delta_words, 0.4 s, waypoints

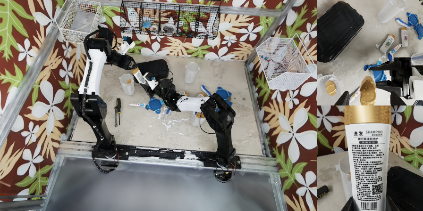R -72 774 558, -77 16 62, 61 -11 79, 38. L -123 659 583, 62 74 27, 71 -37 -60, 48. Camera 944, 1 88 47, 100 -2 0

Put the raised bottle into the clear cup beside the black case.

R tipaway 0 close 5 L right 10 down 28 near 4 tipaway 0 open 1
